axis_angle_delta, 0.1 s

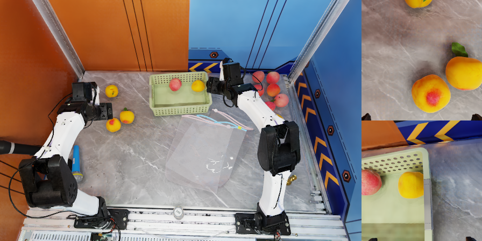R 545 -138 165, 69 26 -67, 10 -96 -28, 72. L 395 350 155, 54 6 -84, 12 -99 0, 82. Camera -99 -11 933, 51 3 -86, 3 -100 -1

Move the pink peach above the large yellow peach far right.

right position: 1.1 3.8 0.9; rotation: 0.54 -0.84 -0.06 5.3; gripper: 7.3
left rotation: -0.10 1.00 0.02 0.1; gripper: 8.2
